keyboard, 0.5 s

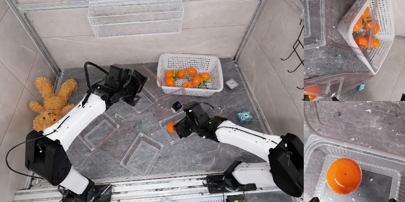R 117 800 398, -37 80 46, 77 -1 63, 71. L -54 649 501, 51 65 56, 43 -76 48, 92. Camera 889, -2 83 55, 100 2 0

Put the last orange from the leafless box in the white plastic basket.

R> d1 f3 s2 L> x1
